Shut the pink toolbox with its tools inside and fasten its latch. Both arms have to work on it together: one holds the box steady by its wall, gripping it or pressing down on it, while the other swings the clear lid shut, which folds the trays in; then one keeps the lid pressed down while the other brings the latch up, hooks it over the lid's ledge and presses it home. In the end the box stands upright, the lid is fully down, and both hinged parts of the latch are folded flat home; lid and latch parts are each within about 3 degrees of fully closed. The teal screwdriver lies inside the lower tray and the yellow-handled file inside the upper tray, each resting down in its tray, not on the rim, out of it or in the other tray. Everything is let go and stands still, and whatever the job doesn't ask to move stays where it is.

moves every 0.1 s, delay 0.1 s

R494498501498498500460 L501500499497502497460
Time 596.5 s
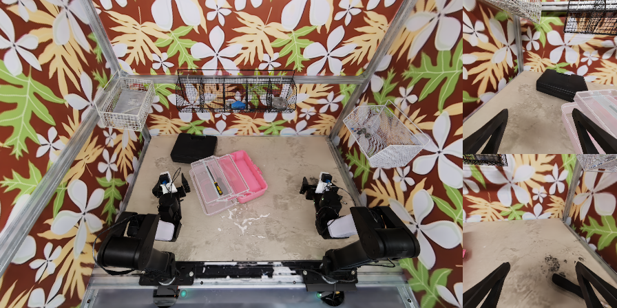C551 R600688370513520597599499487096 L434681368474510596596495527097

R488496502495497500460 L503500499494503494460
R479491503492494500465 L506499498490506489460
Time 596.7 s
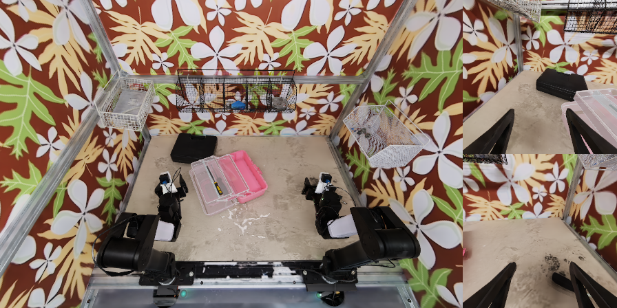C551 R598689370512523597599498489057 L435680368475511596597494525058

R475488506490493501485 L507502499487508485460
R469493506484491501492 L510510499480511480460
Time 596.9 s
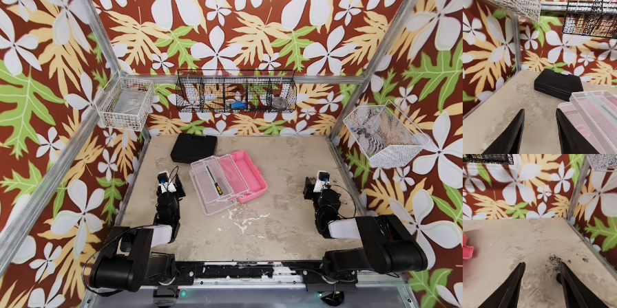C551 R593683372506524597600498495043 L435676368480515597597487522021

R463502504478490500500 L514520497473515477477
R454508503473487500500 L519528493467519471493
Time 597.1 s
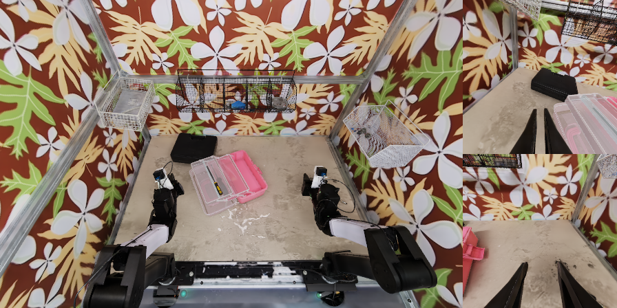C551 R588681373501529596600498499042 L436675368485522596596481519004

R448510501469486500500 L523532489464521467500
R444513500467485500500 L528537485460524462500
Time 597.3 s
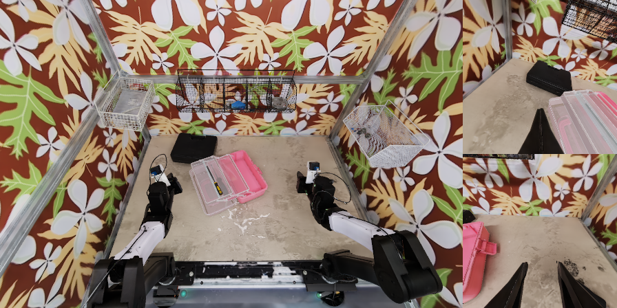C551 R580680375494539592600498508042 L436677368496536593594470515002

R442517499465484500500 L532538482459525459505
R443526497464484500500 L534540480460526458505
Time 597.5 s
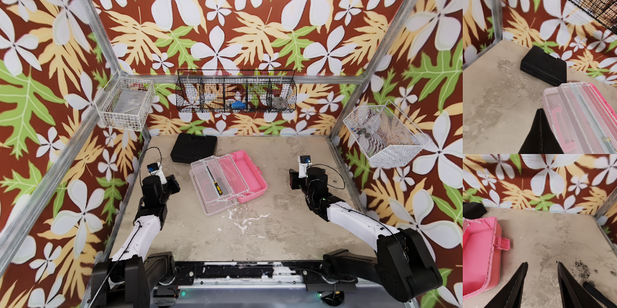C551 R569678377485550585598500517042 L438682368512551585589457513002

R445530494464484499500 L536539478462526458500
R450529492467485500500 L535533478467524461500
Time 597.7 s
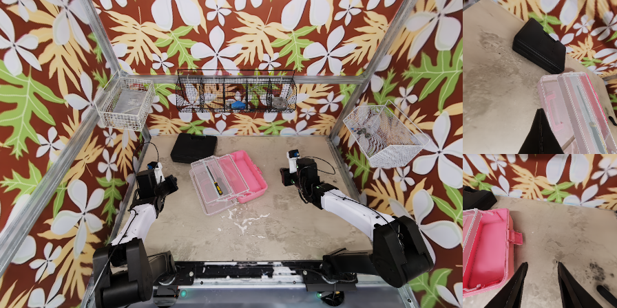C551 R560681379478564574597502526042 L441689367532563571580442515002

R454526492471486500500 L532525480472522464500
R462522492475488500500 L527517482478518469500
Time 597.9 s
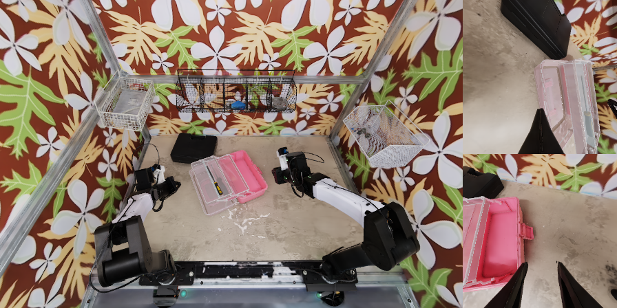C551 R550685379473575560594507534042 L445696365552566553569430520002

R467520492479490500500 L522512484482516473500
R474516492483492501500 L518508486486513478500
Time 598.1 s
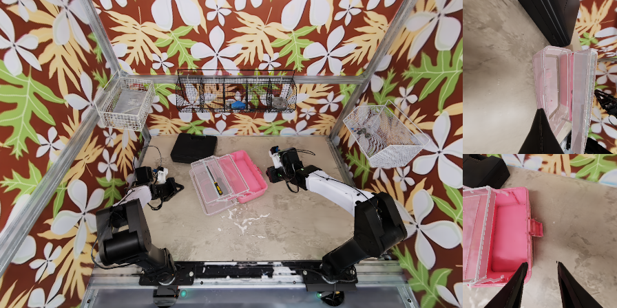C551 R546687379470580553592509537042 L447699363561565546563425522002

R478513493486493501500 L515505488489511481500
R486509494490496501500 L512500490493507487500
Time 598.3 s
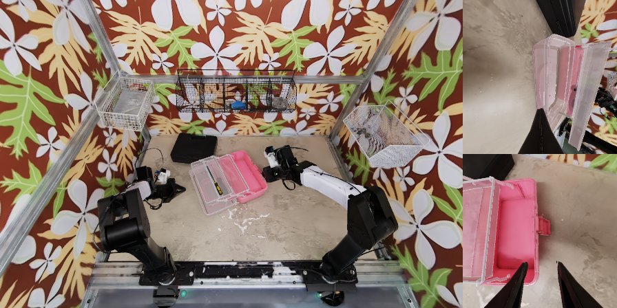C551 R543689379468583546591512540042 L448701363568562538558422524002

R492505496493498500500 L509496492497505491500
R496502496496499500500 L507493494499503493500
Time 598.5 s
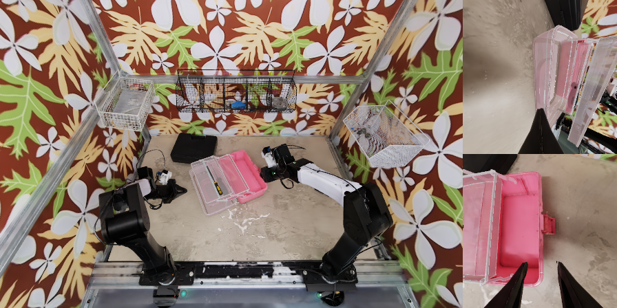C551 R542690378468584543590514541042 L449702362571561536556421524002

R497501498 L505493496499502494500
R497501499 L504494497499502495500
